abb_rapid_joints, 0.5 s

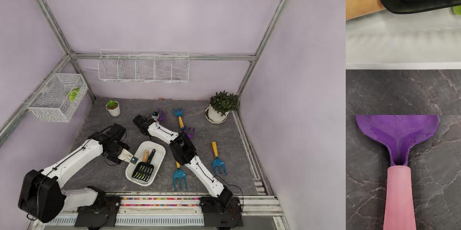R joints 48 154 135 -52 35 56, 458 58 17, 60 -19 -78, -27 -96 3, 24. L joints -21 73 51 -57 2 94, 218 209 103, 14 -11 -98, -88 44 -18, 51. Camera -120 -46 889, 63 -2 -78, 0 -100 2
T_ROB_R: MoveAbsJ [47.7,153.7,134.5,-51.8,35.2,55.9], vmax, fine, tool0;
T_ROB_R: g_MoveTo 23.6;
T_ROB_L: MoveAbsJ [-21.5,72.9,50.7,-56.7,2.2,94.2], vmax, fine, tool0;
T_ROB_L: g_MoveTo 51.3;

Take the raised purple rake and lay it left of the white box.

T_ROB_R: MoveAbsJ [41.8,131.9,128.5,-60.7,-9.2,66.7], vmax, fine, tool0;
T_ROB_R: g_MoveTo 0.0;
T_ROB_L: MoveAbsJ [3.2,64.3,30.3,-15.6,45.7,87.2], vmax, fine, tool0;
T_ROB_L: g_MoveTo 58.5;
